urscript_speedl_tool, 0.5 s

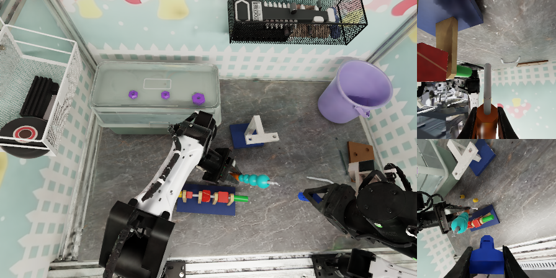R 269 460 63, -31 85 43, 74 50 -45, 33. L 123 604 142, 76 58 -28, 40 -8 91, 18. Camera 750, 6 91 40, 100 -7 0

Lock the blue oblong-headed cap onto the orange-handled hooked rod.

speedl(in_tool([-0.005, -0.052, 0.000, 0.15, -0.05, -0.17]), a=5) # right
rq_move(255) # right
speedl(in_tool([0.000, 0.000, 0.000, 0.00, 0.00, 0.00]), a=5) # left
rq_move(255) # left
